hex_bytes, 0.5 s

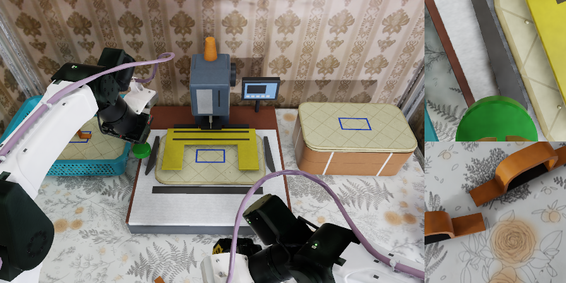R 8 602 167, -67 74 -9, -20 -7 98, 92. L -182 536 486, 14 93 33, 93 -1 -37, 0. Camera 704, -2 75 66, 100 2 0

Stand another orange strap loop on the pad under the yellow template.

7FB7E780C82F7F67D5000800800800800800800FFF
